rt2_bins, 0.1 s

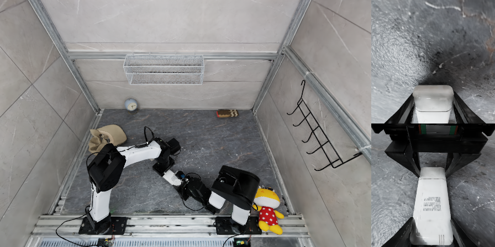R 195 -27 15, 54 68 -50, 78 -63 -2, 53. L 258 50 23, -2 4 -100, 78 -62 -4, 53. Camera -127 -60 893, 64 -1 -77, 0 -100 1

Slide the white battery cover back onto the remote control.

0 128 128 128 128 128 128 146 128 128 128 128 127 128 130
